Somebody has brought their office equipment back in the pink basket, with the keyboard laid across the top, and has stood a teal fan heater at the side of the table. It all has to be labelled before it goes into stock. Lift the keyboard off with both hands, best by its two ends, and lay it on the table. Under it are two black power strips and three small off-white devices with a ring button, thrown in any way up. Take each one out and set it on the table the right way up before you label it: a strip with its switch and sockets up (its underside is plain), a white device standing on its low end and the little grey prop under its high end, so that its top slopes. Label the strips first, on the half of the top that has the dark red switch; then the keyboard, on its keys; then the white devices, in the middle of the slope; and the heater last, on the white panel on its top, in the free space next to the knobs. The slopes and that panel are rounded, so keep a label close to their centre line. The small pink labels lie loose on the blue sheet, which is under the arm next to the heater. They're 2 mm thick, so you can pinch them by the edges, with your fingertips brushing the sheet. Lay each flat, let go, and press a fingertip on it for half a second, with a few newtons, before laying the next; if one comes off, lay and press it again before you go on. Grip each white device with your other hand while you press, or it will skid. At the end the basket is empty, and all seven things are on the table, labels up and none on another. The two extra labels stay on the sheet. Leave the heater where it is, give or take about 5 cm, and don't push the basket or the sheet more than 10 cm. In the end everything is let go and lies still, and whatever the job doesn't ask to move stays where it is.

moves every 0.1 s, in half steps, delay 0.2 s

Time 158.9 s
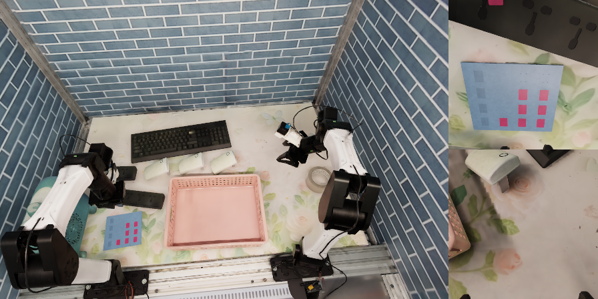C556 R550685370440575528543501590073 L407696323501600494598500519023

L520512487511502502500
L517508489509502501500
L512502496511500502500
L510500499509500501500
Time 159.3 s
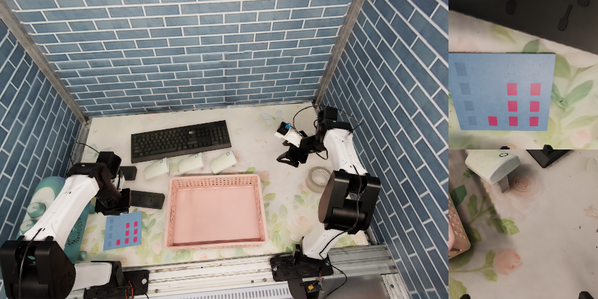C556 R550685370440575528543501590073 L411699319500600495599500517023

L510498499509500501500
L508498498509500501500
L508498498509500501500
L509498497509502501500
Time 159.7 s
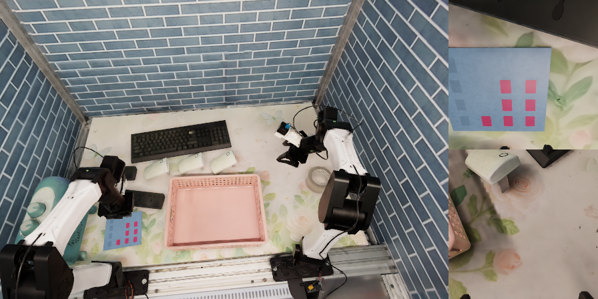C556 R550685370440575528543501590073 L413701317500600495599500516023

L506496502509500501500
L503492507508500503500
L499490509506498502500
L499488509506500502500
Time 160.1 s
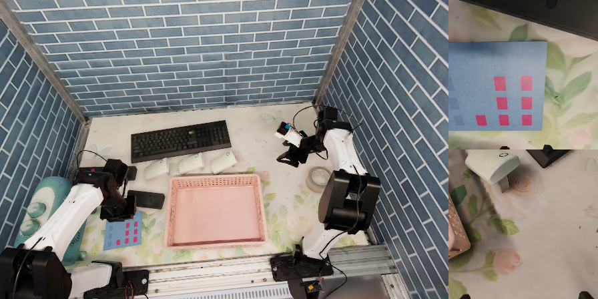C556 R550685370440575528543501590073 L414702315500600496599500515023

L499488509506500502500
L499490509506500502500
L499490509506500502500
L499490509506500502500
L499490509
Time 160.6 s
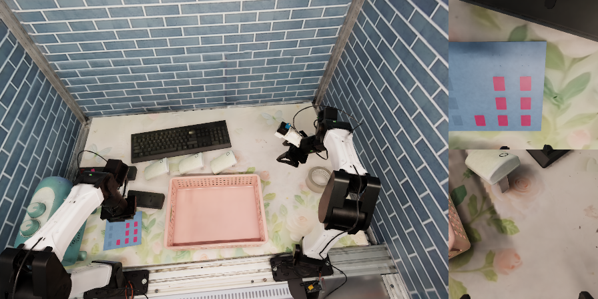C556 R550685370440575528543501590073 L414702315500600496599500516023

L499492509
L498494506
L498498503
hold
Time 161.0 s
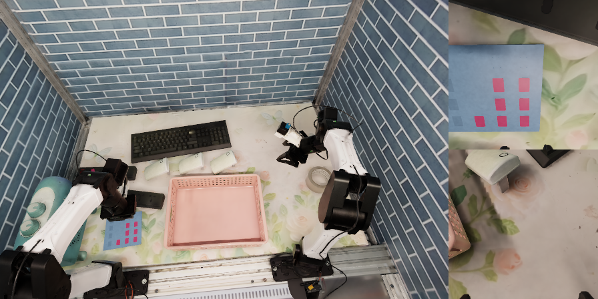C556 R550685370440575528543501590073 L415701316500600498599500516023

hold
L497530501
L497560501
L498558496
L499566494
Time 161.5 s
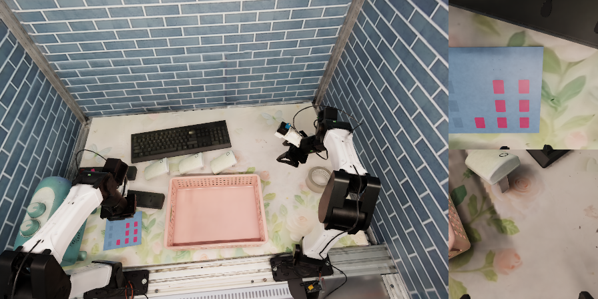C556 R550685370440575528543501590073 L414702317500600500599500516023

L499564502
L498570499
L498564496
L499554497
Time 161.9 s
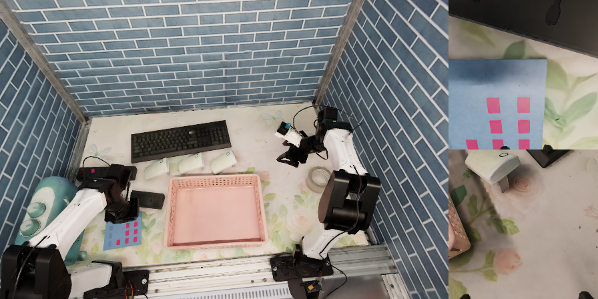C556 R550685370440575528543501590073 L414710317500600501599500516023

L499546497
L499542494
L497534491
L499528487
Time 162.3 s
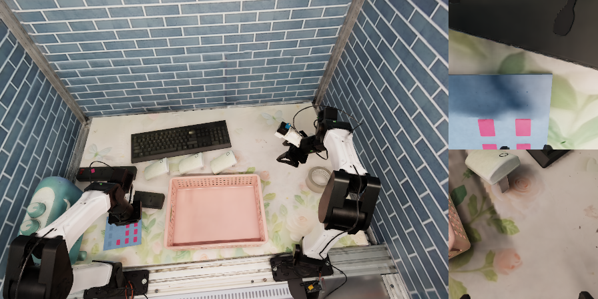C556 R550685370440575528543501590073 L415716317500600501599499516023

L497522486494500501500
L497520483493500500500
L498520482492500502500
L497524479490500501500
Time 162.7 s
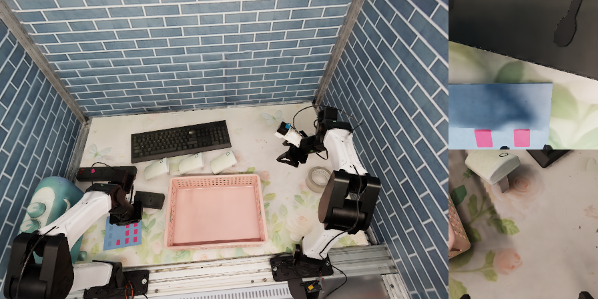C556 R550685370440575528543501590073 L415718318501600502599499516023

L498528482492500502500
L498526489
L498524496
L498516499
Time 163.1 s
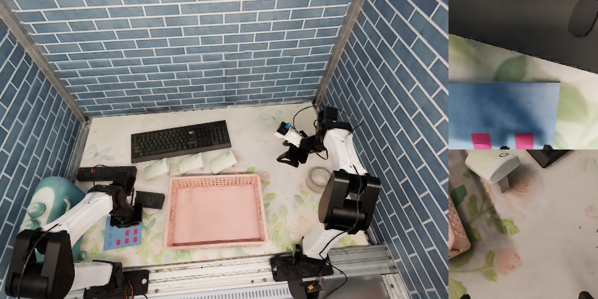C556 R550685370440575528543501590073 L414721316500600499599500516023

L498512499
L499508497
L499508494
L499508494
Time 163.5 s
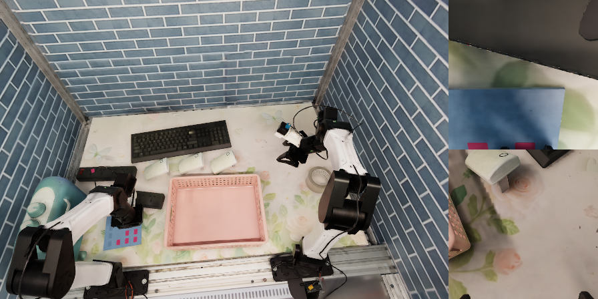C556 R550685370440575528543501590073 L414722316500600499599500516023

L499508494
L499508494
L499508494
L499508494
L499506494
L499506494
L499506494
L499508494
L499504494498500499485
L499502494498500499485
L499504494498500499491
L502500494
L502500494
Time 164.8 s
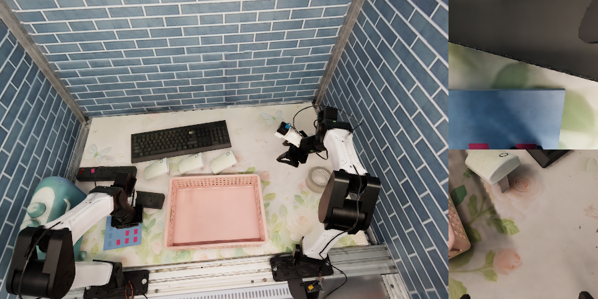C556 R550685370440575528543501590073 L414722316500600500599500516011

L502500494
L501486496
L501474498
L501436506
L501396513
L504392545506502499500
L503412562508504498500
L501440563504506501500
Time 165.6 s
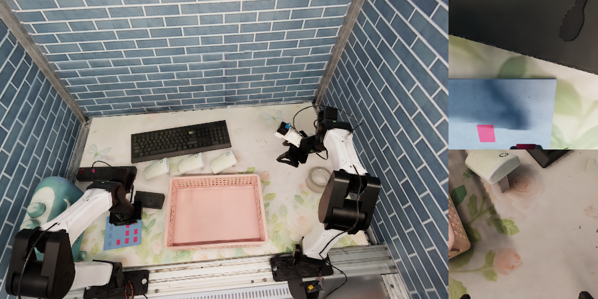C556 R550685370440575528543501590073 L414715319500600500599500516011

L500462569504508501500
L499466581509510501500
L498466590513512502500
L498466597516512501500
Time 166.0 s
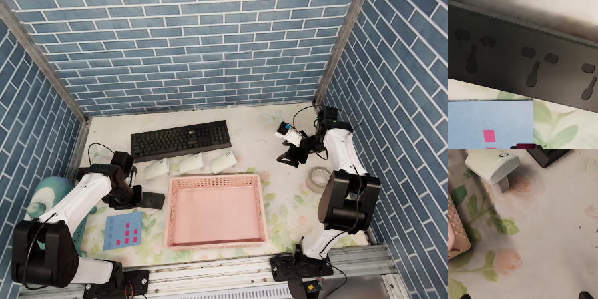C556 R550685370440575528543501590073 L415707330500600503599499514011

L498468602519512500500
L498468602519510500500
L498466604521512502500
L497466606521512502500
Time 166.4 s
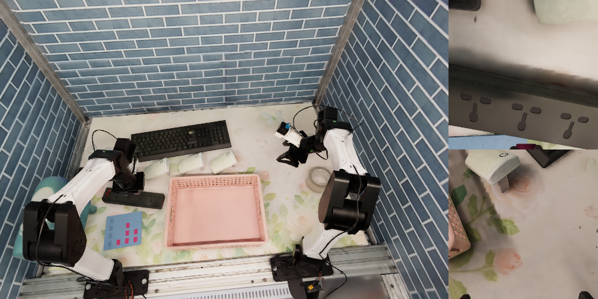C556 R550685370440575528543501590073 L416706343500600507599499510011

L497466606521512502500
L497466606521510502500
L497466606521512502500
L497464606521512502500
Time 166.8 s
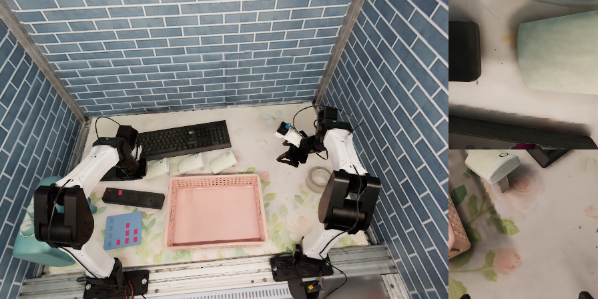C556 R550685370440575528543501590073 L416704357500599514600499506011

L497464606521512502500
L497464606522512500500
L497466599519510500500
L496470574516508501500
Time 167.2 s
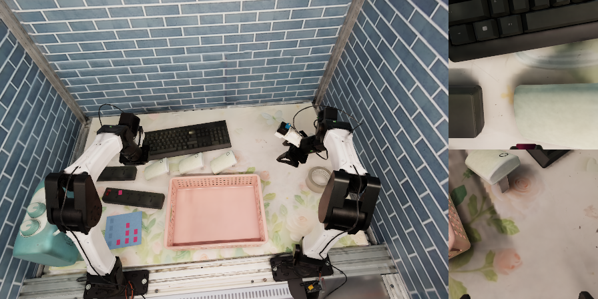C556 R550685370440575528543501590073 L416702373500598521600499502011

L497472563514508500500
L497472551512508500500
L498472554512508500500
L497474548510508499500
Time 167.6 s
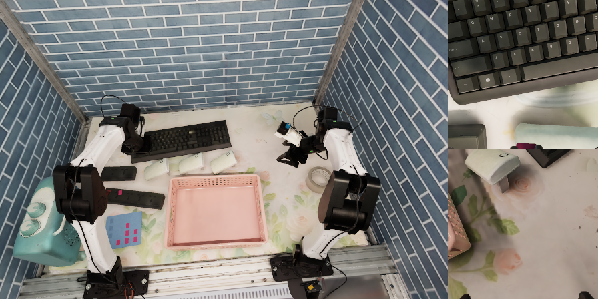C556 R550685370440575528543501590073 L417701383501596527600500499011

L496476538508506498500
L496478531507506500500
L498478528507506500500
L500478529507506500500
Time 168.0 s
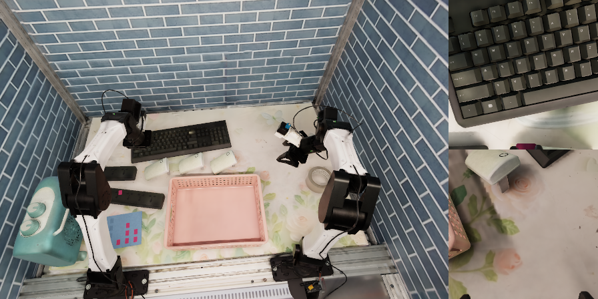C556 R550685370440575528543501590073 L416700390501595530600500498011

L500476529508506498500
L500478529508506498500
L500478522506504499500
L498478518506504499500
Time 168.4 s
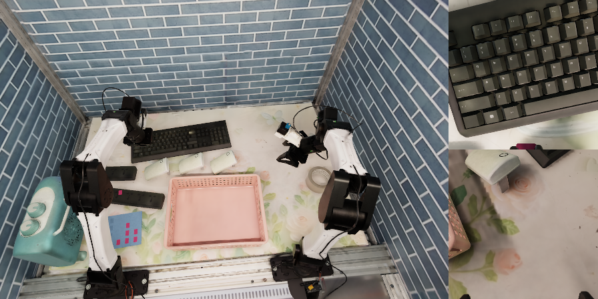C556 R550685370440575528543501590073 L416699392501595531600500497011

L498480513506504499500
L498480511506504499500
L498480511506504499500
L498480511506504499500
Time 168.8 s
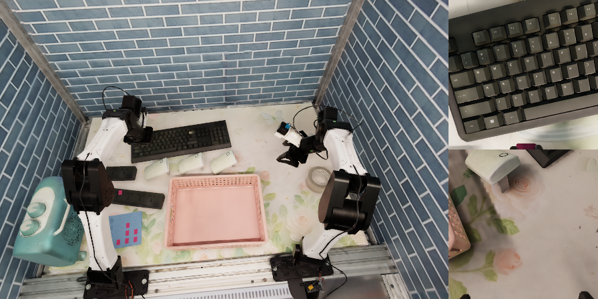C556 R550685370440575528543501590073 L417699394501595532600501496011

L499482509
L500488507
L501494503
L502496501
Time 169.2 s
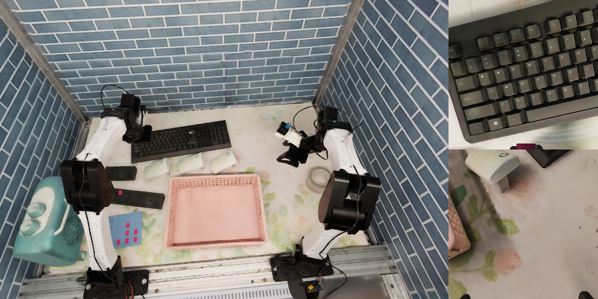C556 R550685370440575528543501590073 L416697395501594533600501495011

L502496501
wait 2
L505522515491500499500
L508548532484500499500
L506552528484500499500
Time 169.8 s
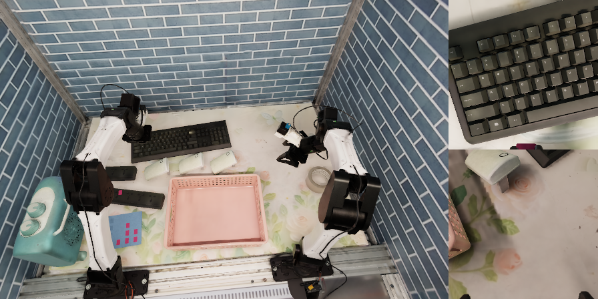C556 R550685370440575528543501590073 L416697395501594534600501495011

L507572512476500501500
L506570499473500501500
L508554510480500501500
L506554499484500502500
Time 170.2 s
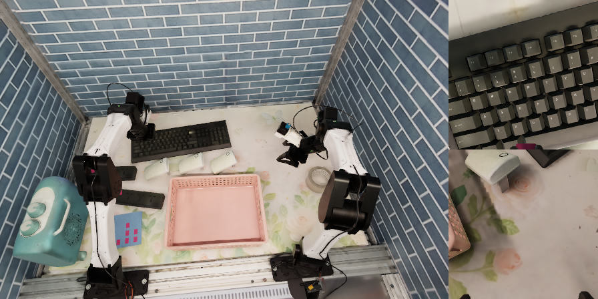C556 R550685370440575528543501590073 L417704401501596528600500494011

L505552484486500500500
L505544484490500501500
L506542487493500500500
L507534493
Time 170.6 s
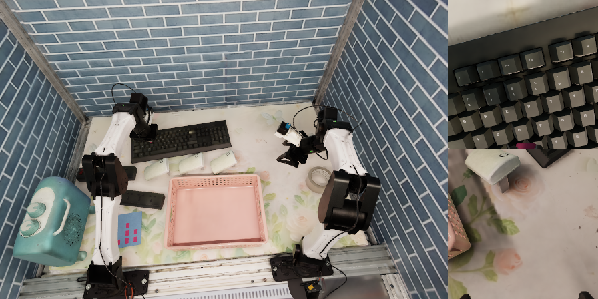C556 R550685370440575528543501590073 L417710403501597523600500494011

L507522497
L506512499
L507510497
L505516496
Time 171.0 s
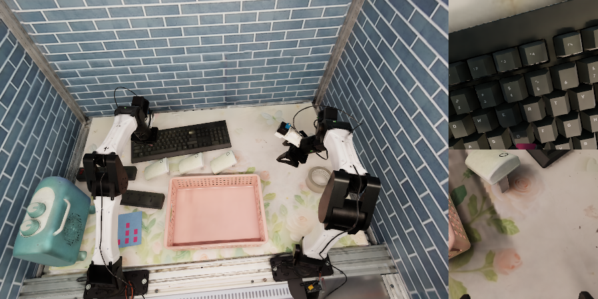C556 R550685370440575528543501590073 L417713402501598521600500494011

L506520494
L503522495
L505518496
L506516499
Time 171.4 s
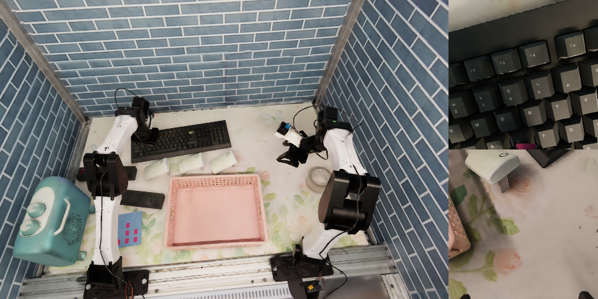C556 R550685370440575528543501590073 L417715402501598521600500494011

L506518499
L504514498
L504514498
L504514498
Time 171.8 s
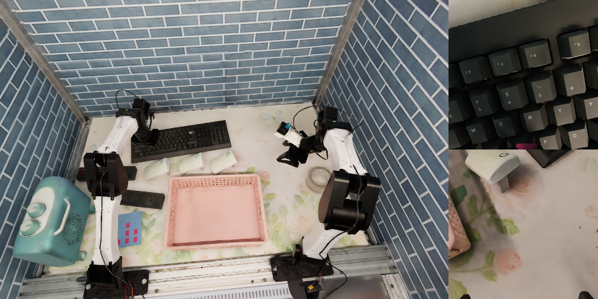C556 R550685370440575528543501590073 L417716402501598520600500494011

L504512498
L504514498
L504512498
L502512497
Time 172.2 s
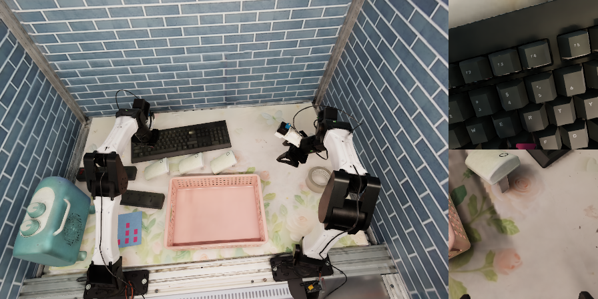C556 R550685370440575528543501590073 L417716402501598521600500494011

L501512498
L499512497
L499512497
L499512497
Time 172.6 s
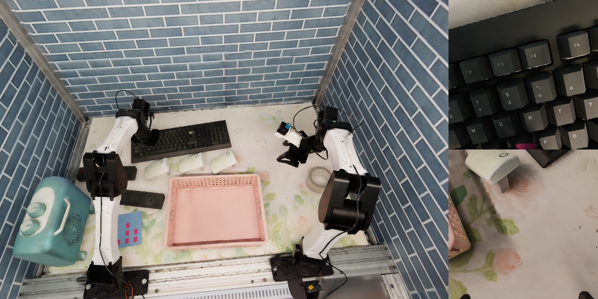C556 R550685370440575528543501590073 L417716402501598521600500494011

L499512497
L499512497
L501504498497500501513
L501496498497500501513
L499496497497500501509
L497496498
L497474498
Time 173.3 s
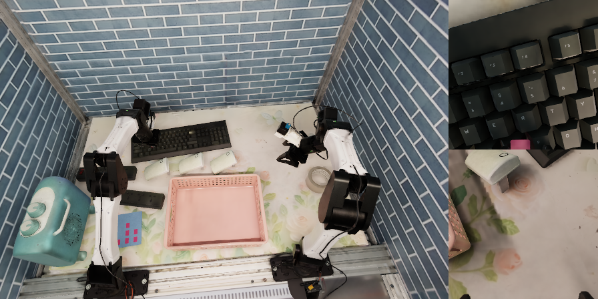C556 R550685370440575528543501590073 L418716402502598522600499494023

L497452498501500503500
L498430499503500502500
L496420495503500502500
L496432495
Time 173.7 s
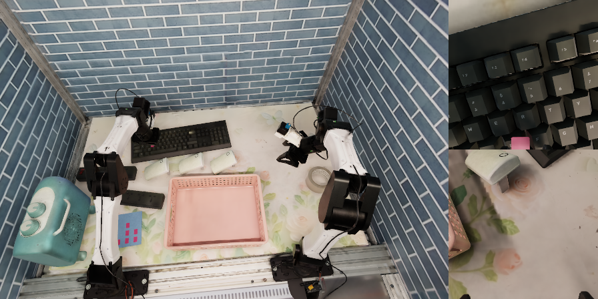C556 R550685370440575528543501590073 L418714403502598522600499494023

L496454492
L510480488
L523492487493500503500
L520504492495498504500
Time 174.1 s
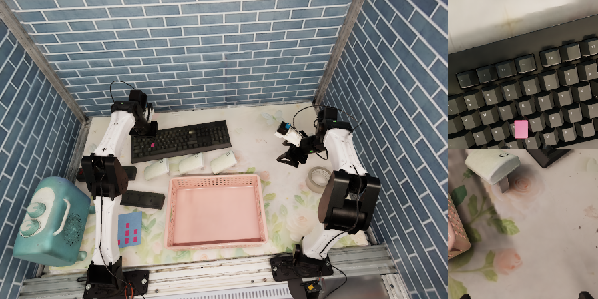C556 R550685370440575528543501590073 L418706404502597526600499494023

L514518493493498503500
L504526493493498503500
L496524495493496503500
L496524495493496503500
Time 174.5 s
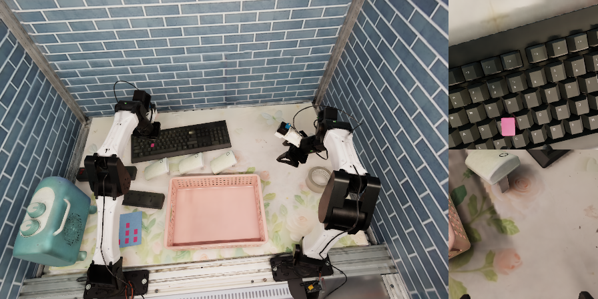C556 R550685370440575528543501590073 L421706404503597524600499492023

L497520498
L497518498
L495518497
L495518497
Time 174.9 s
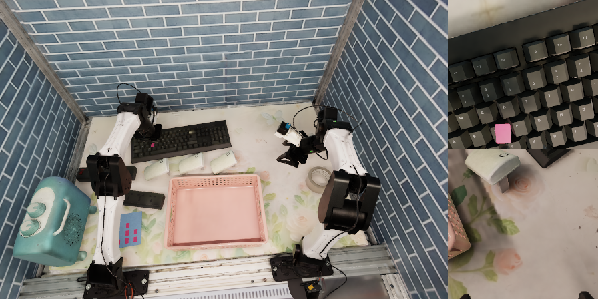C556 R550685370440575528543501590073 L422710403503598522600499493023

L496510499498498503500
L496496502
L495492504
L495492504
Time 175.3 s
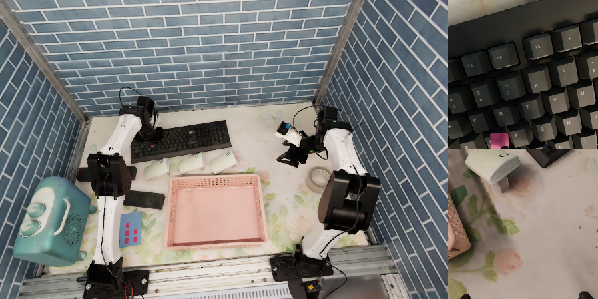C556 R550685370440575528543501590073 L422714403503598520600499493023

L495490504
L496490502
L496490502
L496492499
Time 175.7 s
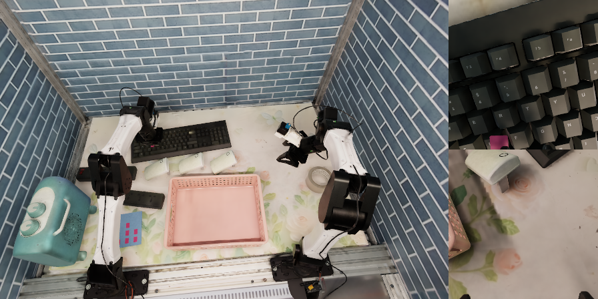C556 R550685370440575528543501590073 L422714403503598520600499493023

L495496497
L496500495
L498502496
hold
